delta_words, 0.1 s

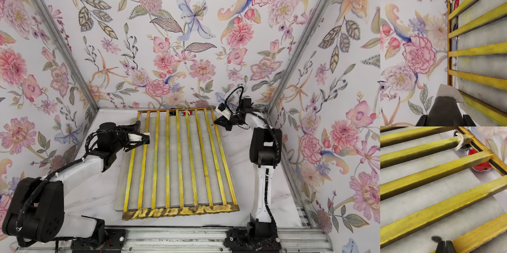R 159 744 683, -80 51 31, 36 0 93, 0. L -244 645 543, 33 35 87, 4 92 -38, 33. Camera 842, 1 75 66, 100 -1 0

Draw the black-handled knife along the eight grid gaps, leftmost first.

R right 2 down 18 near 2 tipnear 2 cw 1 tipright 2 L left 1 down 44 near 9 tipnear 2 ccw 3 tipright 1 close 33
